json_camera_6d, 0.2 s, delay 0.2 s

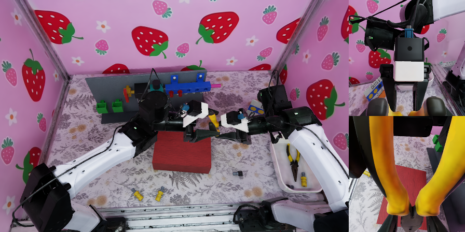R 145 47 689, -86 18 48, -1 -94 34, 38. L 117 21 623, 100 4 7, -1 93 -37, 59. Camera 874, 1 -55 -84
{"right": {"position": [0.145, 0.047, 0.689], "rotation": [-0.508, -0.286, -0.812, -0.010, -0.941, 0.338], "gripper": 0.038}, "left": {"position": [0.117, 0.021, 0.623], "rotation": [0.081, -0.371, -0.925, -0.010, 0.928, -0.373], "gripper": 0.059}}

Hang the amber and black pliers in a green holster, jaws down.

{"right": {"position": [0.191, 0.038, 0.668], "rotation": [-0.530, -0.335, -0.779, 0.059, -0.931, 0.360], "gripper": 0.038}, "left": {"position": [0.116, 0.020, 0.623], "rotation": [0.080, -0.367, -0.927, -0.005, 0.930, -0.368], "gripper": 0.019}}
